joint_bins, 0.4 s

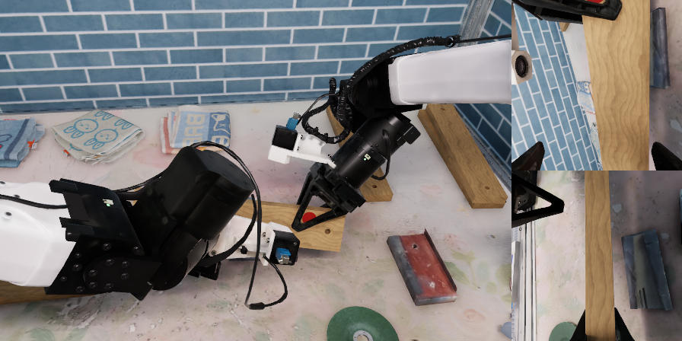R joints 18 114 83 -66 -45 -61, 289 -85 103, -31 65 -69, 88 -7 -46, 18. L joints -61 82 44 -4 -38 65, 266 30 149, 82 -22 -53, -49 21 -85, 93. Camera -124 1 561, 75 -4 -66, -3 -100 3

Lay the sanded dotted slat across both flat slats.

128 128 127 129 127 128 0 128 128 128 128 128 128 254
